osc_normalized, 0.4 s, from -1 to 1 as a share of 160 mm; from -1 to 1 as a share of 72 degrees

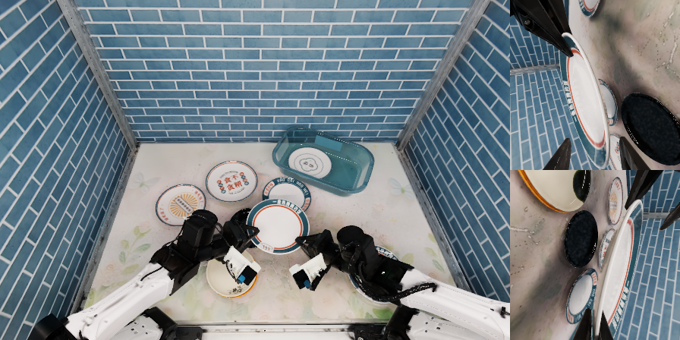R 220 -66 151, 58 66 -47, 31 35 88, 4. L 228 72 169, 45 -77 -46, -21 41 -89, 44. Camera -127 67 878, 64 -1 -77, -1 -100 0

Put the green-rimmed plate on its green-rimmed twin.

[-0.013, -0.061, 0.013, 0.015, 0.026, -0.068, 1.00, 0.062, 0.423, 0.018, 0.000, -0.015, 0.265, 0.03]
